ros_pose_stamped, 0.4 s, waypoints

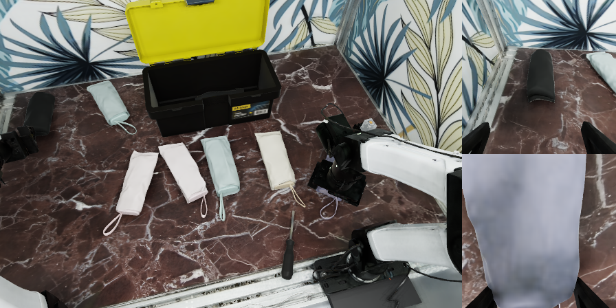R 183 -313 23, 12 -12 -99, -64 -77 1, 73. L 462 428 119, 87 5 -49, 6 -100 1, 93. Camera -104 8 722, 54 -12 -83, -23 -97 0
right_pose: {position: {x: 0.1834, y: -0.3134, z: 0.0233}, orientation: {x: 0.937, y: -0.340, z: 0.079, w: 0.033}}
right_gripper: {position: 0.0733}
left_pose: {position: {x: 0.4618, y: 0.4283, z: 0.1191}, orientation: {x: -0.862, y: -0.029, z: -0.505, w: 0.010}}
left_gripper: {position: 0.0933}

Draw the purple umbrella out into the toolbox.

right_pose: {position: {x: 0.1858, y: -0.3148, z: 0.0218}, orientation: {x: 0.937, y: -0.340, z: 0.078, w: 0.034}}
right_gripper: {position: 0.0330}
left_pose: {position: {x: 0.4618, y: 0.4283, z: 0.1191}, orientation: {x: -0.862, y: -0.029, z: -0.506, w: 0.011}}
left_gripper: {position: 0.0941}
